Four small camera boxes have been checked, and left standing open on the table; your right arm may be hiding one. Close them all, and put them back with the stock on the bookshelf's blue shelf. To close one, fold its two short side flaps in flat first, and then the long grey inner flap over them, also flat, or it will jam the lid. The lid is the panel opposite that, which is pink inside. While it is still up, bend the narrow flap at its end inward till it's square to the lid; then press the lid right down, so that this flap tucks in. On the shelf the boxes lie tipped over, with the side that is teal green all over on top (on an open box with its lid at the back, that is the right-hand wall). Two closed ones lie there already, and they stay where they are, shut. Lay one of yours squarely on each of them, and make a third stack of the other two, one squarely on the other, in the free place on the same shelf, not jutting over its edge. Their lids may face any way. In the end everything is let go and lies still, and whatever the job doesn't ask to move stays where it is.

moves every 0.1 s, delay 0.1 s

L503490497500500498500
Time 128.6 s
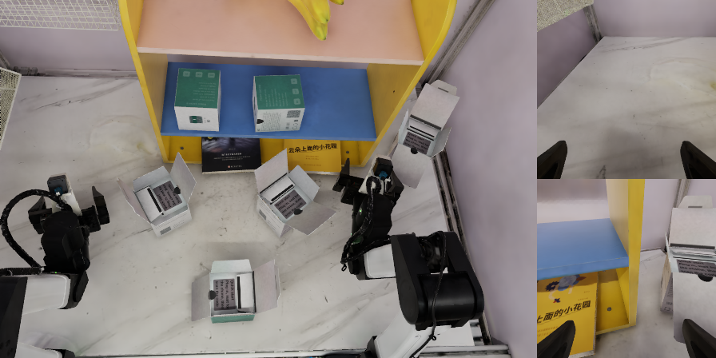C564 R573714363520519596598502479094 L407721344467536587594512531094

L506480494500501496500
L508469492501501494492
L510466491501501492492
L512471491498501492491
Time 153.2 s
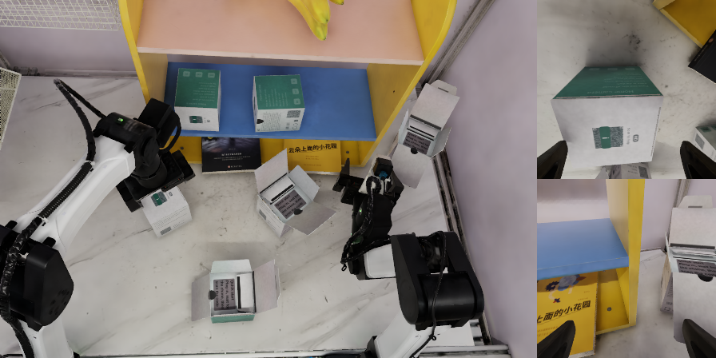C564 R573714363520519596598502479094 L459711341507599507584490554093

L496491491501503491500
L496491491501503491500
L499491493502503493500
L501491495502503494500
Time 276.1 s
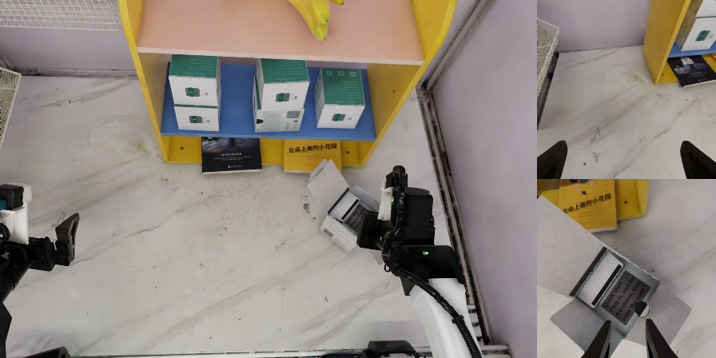C564 R566703326501584554598509483024 L417680318512548587599500486094

R502484507494535498492
R501485507493534498489
R499485506493534497492
R498486505493533497487
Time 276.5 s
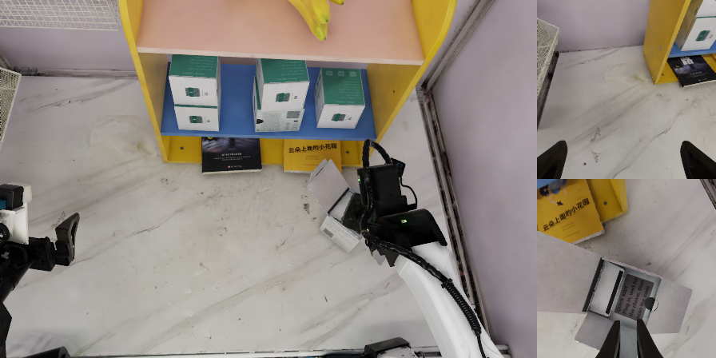C564 R562699329514588545592506460011 L417680318512548587599500486094

R497486503493533496492
R503490499496525497500
R508493496498517497500
R511496494500511497500
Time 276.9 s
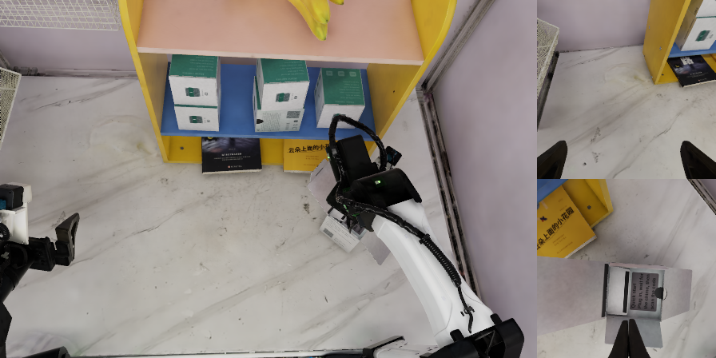C564 R559697331525591532578501438000 L417680318512548587599500486094

R509495498501507496500
R507494502503505497500
R506493504503503497500
R505494504503502498500
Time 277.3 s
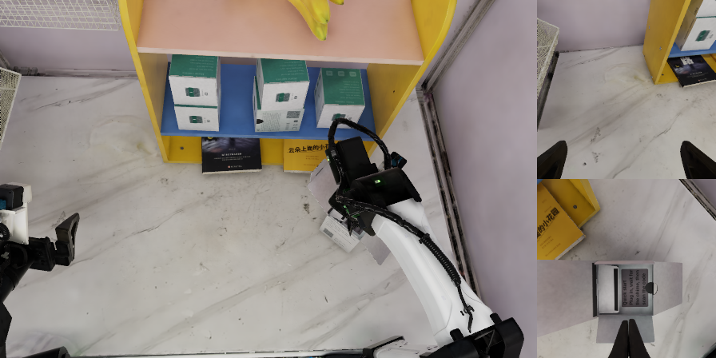C564 R560696329527592530576499434000 L417680318512548587599500486094

R503496503
R502498502
hold
hold
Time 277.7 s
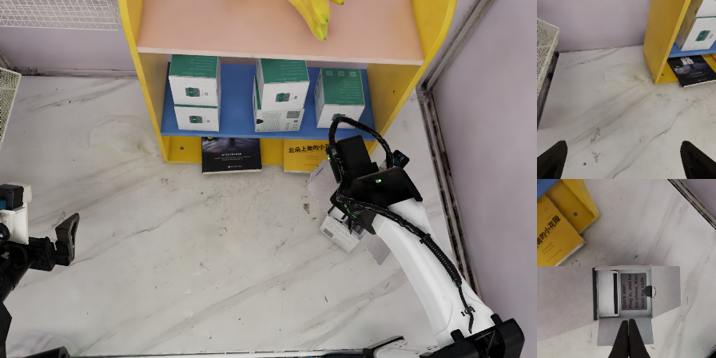C564 R561695330529590531575499433000 L417680318512548587599500486094

hold
R509504512498499502500
R517507523496499503500
R524511533494498505500
R514511527495495505500
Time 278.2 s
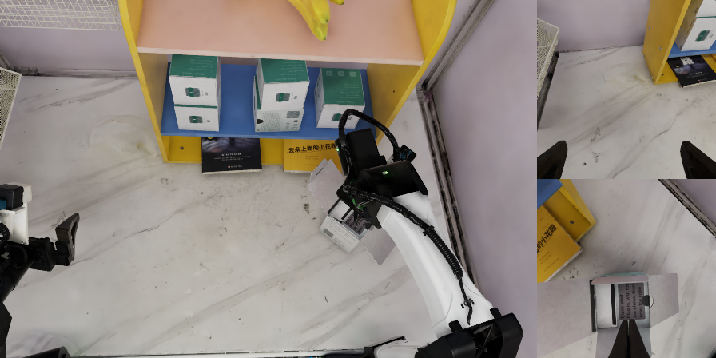C564 R567696335530591528572497430000 L417680318512548587599500486094

R510514525496493506500
R510516525496493507500
R510526525497494506500
R510536523498495505500
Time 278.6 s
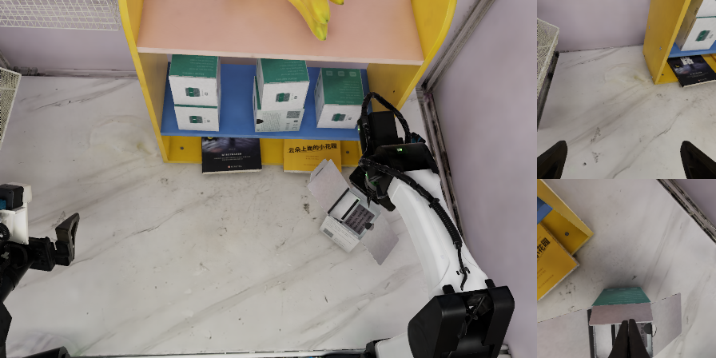C564 R574701343527593524573497431000 L417680318512548587599500486094

R502532515499494504500
R489523498500495503500
R479512486501495502500
R474511476503497500500
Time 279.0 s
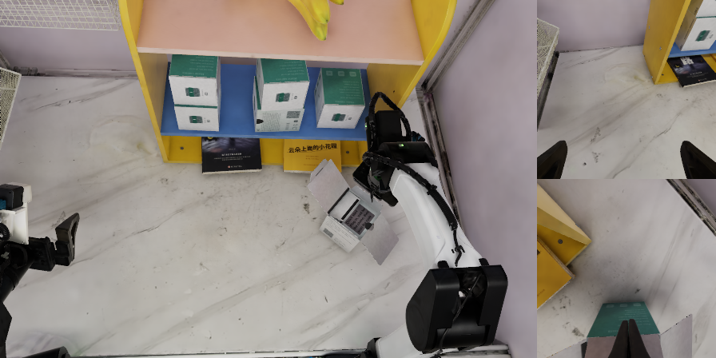C564 R574709344525594523575496433000 L417680318512548587599500486094

R471508473506498499500
R477514477508500497500
R484521482508501496500
R486497484509502496500
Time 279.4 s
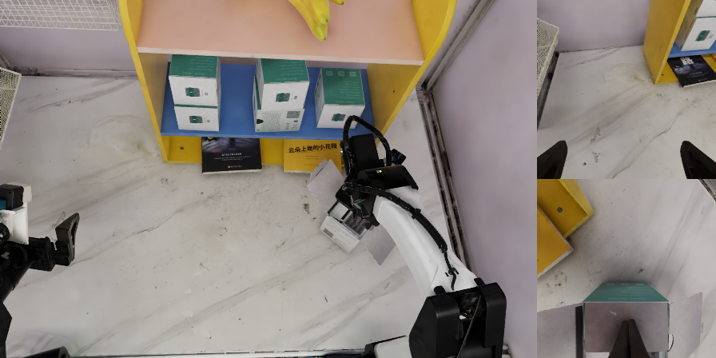C564 R566713336527592528577496436000 L417680318512548587599500486094

R484470483509502496500
R483460480508502496500
R486460479507502495500
R485474472508503493500
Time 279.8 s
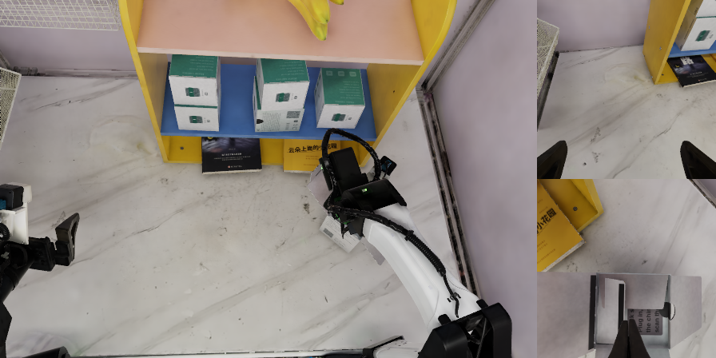C564 R559703332531587538578500437000 L417680318512548587599500486094

R482486465509503491500
R488494470507503492500
R494501472506504491500
R498504476507506491500
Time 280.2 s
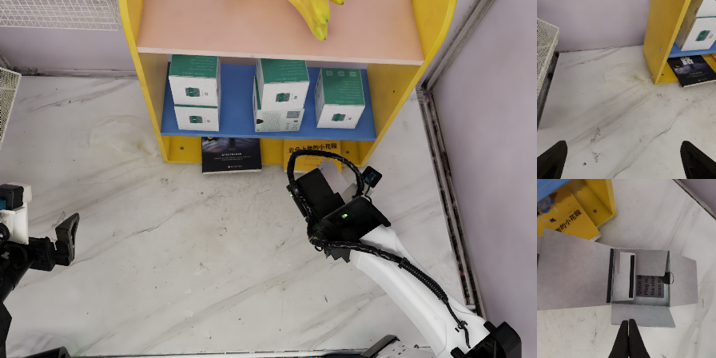C564 R552699325535582546578501438000 L417680318512548587599500486094

R499518480510504489500
R503530485512504488500
R516521501511504489500
R522504517511504492500
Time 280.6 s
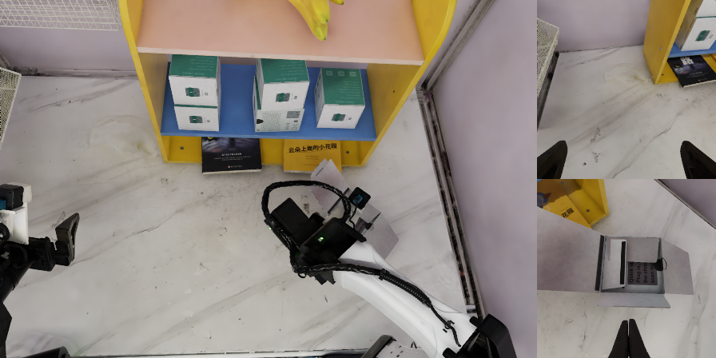C564 R551706319545574551578496437000 L417680318512548587599500486094

R524497529510502495500
R528501531508500494500
R521510522504498494500
R513515515503496495500
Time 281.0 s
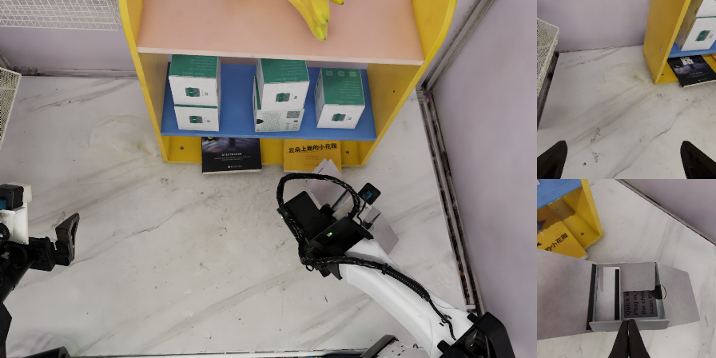C564 R559706328550567554574499432000 L417680318512548587599500486094

R506522510502496497500
R504531506501497497500
R497520491502498496500
R490506477504499494500
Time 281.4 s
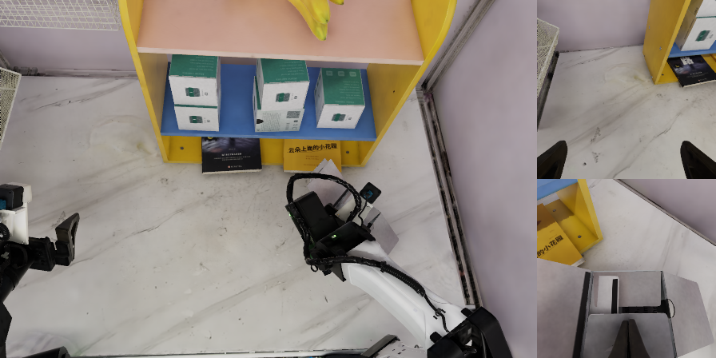C564 R560713329550565557575499434000 L417680318512548587599500486094

R488496472505499494500
R496499469505501495500
R507502469505503495500
R518515469504503494500
